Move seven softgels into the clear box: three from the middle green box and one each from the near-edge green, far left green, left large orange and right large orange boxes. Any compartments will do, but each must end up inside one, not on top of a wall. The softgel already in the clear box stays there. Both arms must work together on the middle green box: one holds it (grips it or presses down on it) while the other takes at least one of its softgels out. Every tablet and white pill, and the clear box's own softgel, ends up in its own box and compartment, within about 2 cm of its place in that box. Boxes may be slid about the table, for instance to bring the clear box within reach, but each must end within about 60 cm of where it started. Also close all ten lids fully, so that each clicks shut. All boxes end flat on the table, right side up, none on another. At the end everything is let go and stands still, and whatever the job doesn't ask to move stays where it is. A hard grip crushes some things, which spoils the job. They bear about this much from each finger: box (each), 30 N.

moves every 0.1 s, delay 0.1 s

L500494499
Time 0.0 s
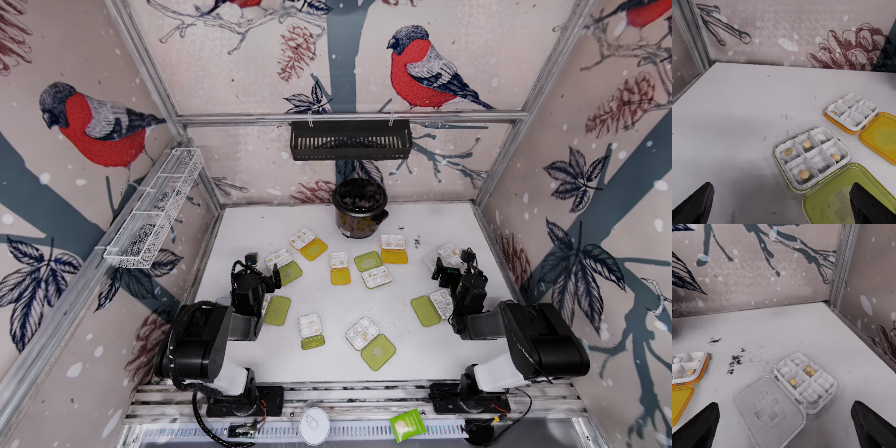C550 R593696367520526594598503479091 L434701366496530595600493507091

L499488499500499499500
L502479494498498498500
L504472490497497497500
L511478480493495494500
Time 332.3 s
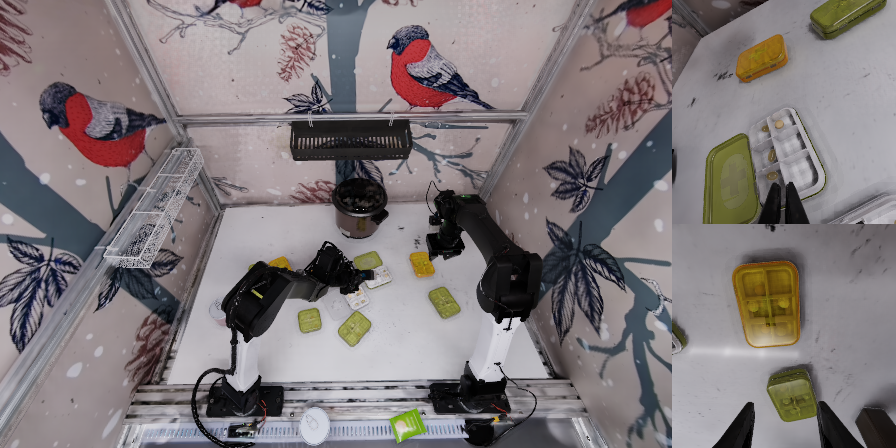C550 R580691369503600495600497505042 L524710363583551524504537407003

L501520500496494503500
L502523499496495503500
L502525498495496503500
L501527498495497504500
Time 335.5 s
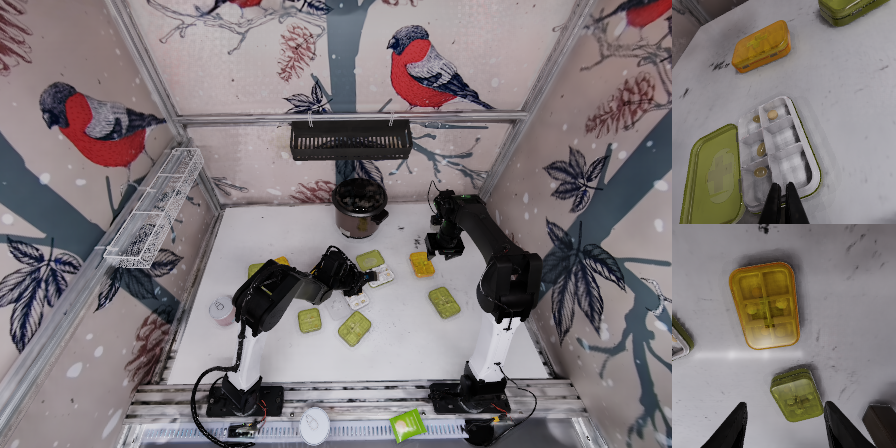C550 R579692369503600495600497492052 L526716364582551527508535407003

R447516507502551502500 L494513494496500504500
R439522509502559502500 L495513494496500504500
R434527511501562503500 L495514494496500504500
R433528512501563504500 L494513494496500504500
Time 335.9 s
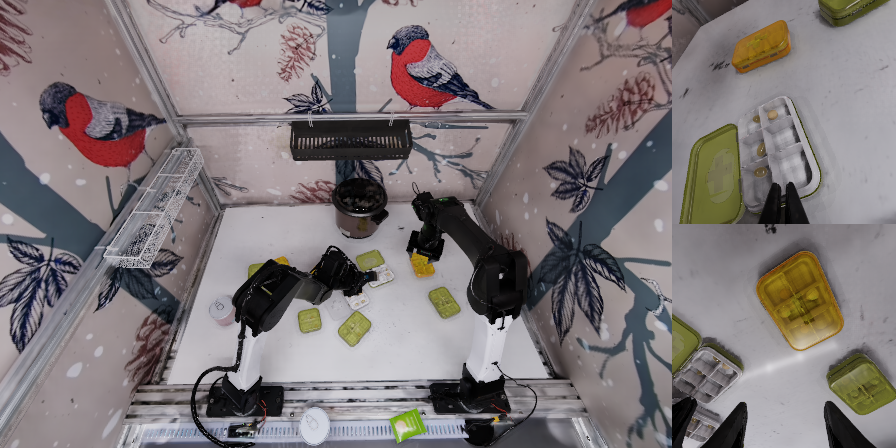C550 R560696371500600497585499448052 L526716364582551527508535407003

R435525515502560504500 L494513494496500504500
R436520517504556504500 L494514494496500504500
R446516515504545503500 L494513494496500504500
R456514512503534503500 L494513494496500504500
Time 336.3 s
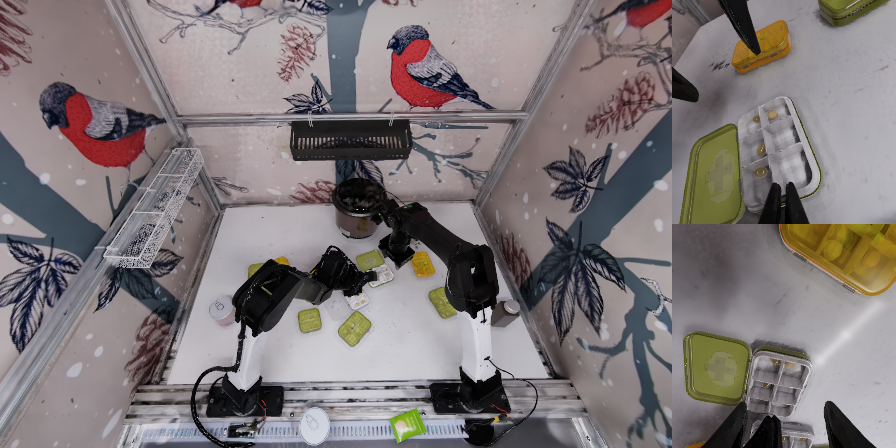C550 R540703375496600499550502413052 L526716364582551527508535407003

R474516509502521502500 L494513494496500504500
R486517507501512501500 L494514494496500504500
R494520505500506499483 L495514494496500504500
R496523503498502498483 L494513494496500504500
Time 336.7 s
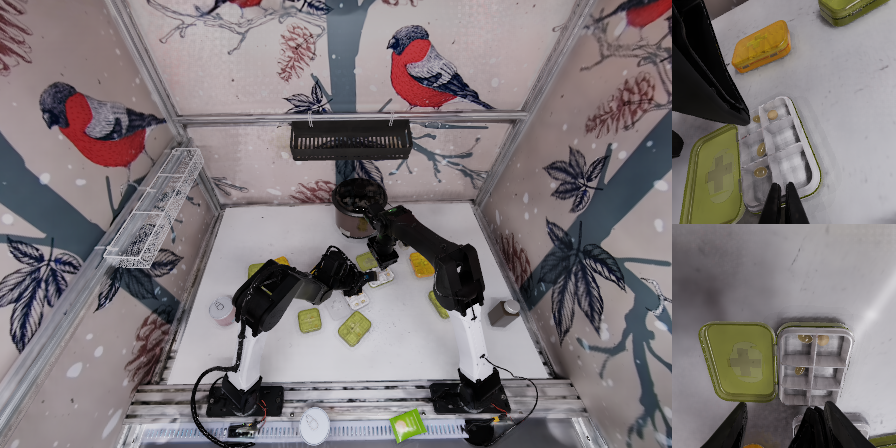C550 R534705377494600502535504407045 L526716364582551527508535407003

R497523501497501498491 L494513494496500504500
R498521500497500497500 L494514494496500504500
R498514500 L495513494496500504500
R498509500 L495513494496500504500
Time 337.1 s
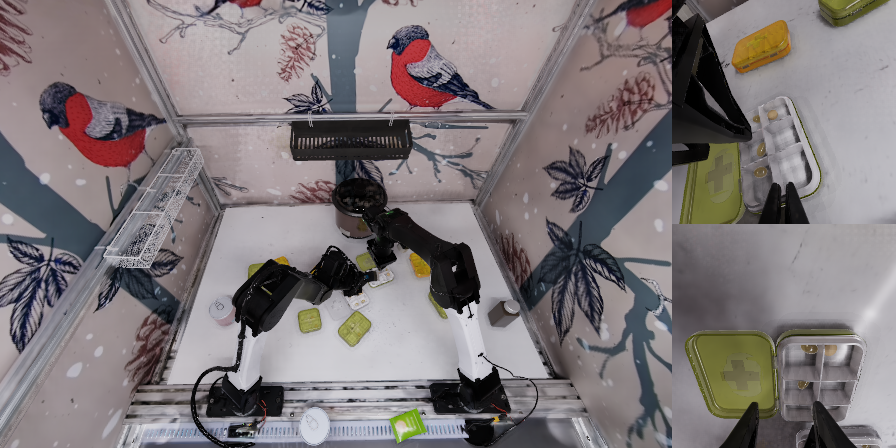C550 R534710377495600499535501406036 L526716364582551527508535407003

R498507501 L495513494496500504500
R498507501 L494513494496500504500
R498507501 L494513494496500504500
R498507501 L495513494496500504500
R498506501 L495513494496500504500
R499503501 L494513494496500504500
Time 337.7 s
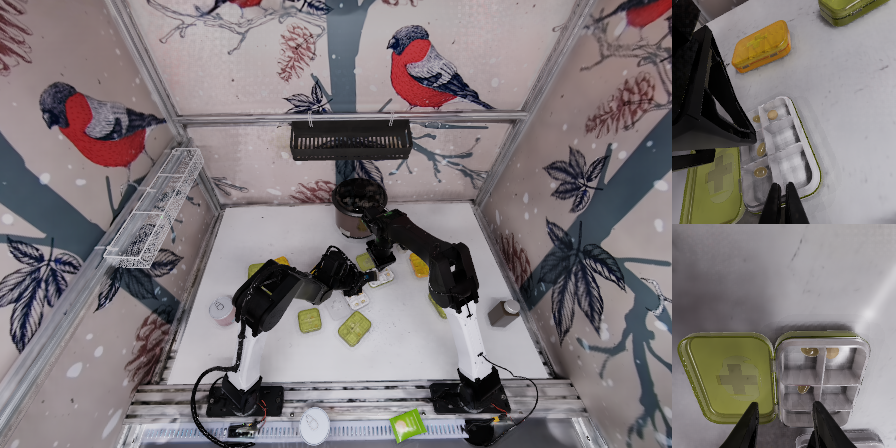C550 R534712377496600498535500406036 L526716364582551527508535407003

L494513494496500504500
R501498502 L494513494496500504500
R501498502 L495513494496500504500
L495513494496500504500
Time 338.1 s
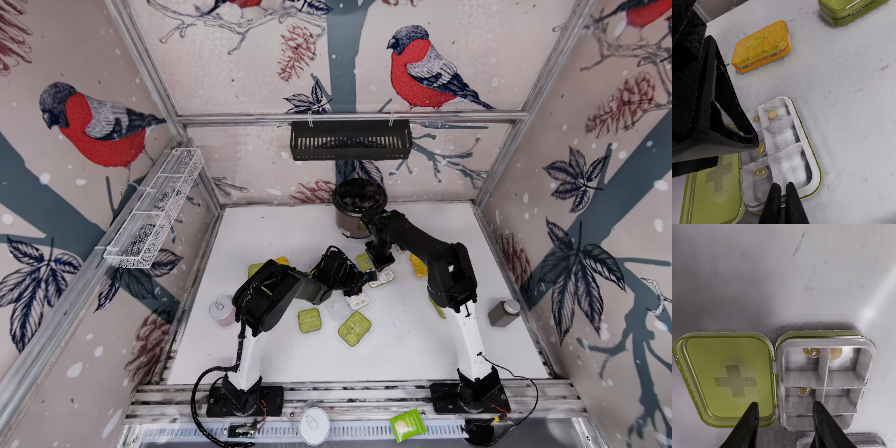C550 R533712377496600499535500406036 L526716364582551527508535407003

L494513494496500504500
L494514494496500504500
L495513494496500504500
R500502499 L495513494496500504500
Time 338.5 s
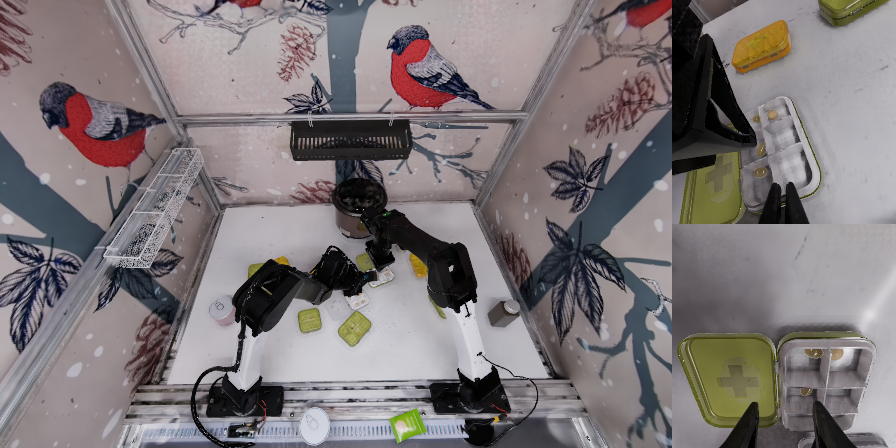C550 R534712378496600500535501406036 L526716364582551527508535407003

R500503499 L494513494496500504500
R500507498498500500500 L494513494496500504500
R500510497 L494514494496500504500
R500511497497500499500 L495513494496500504500
R500511496497499499500 L494513494496500504500
R500509496 L494513494496500504500
